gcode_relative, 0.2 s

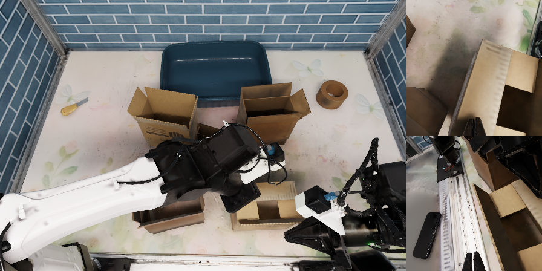R 70 -149 179, -4 85 -52, 92 -18 -36, 0. L 170 -83 156, 8 -61 -79, -92 -35 17, 0. Camera -2 10 715, 48 3 -88, 2 -100 -2

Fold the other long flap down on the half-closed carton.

T1 G91 G1 X25.5 Y2.6 Z-0.7 A-1.2 B-8.6 C-0.1 S0.0
T2 G91 G1 X-3.2 Y1.9 Z-7.8 A1.1 B0.8 C0.1 S0.0
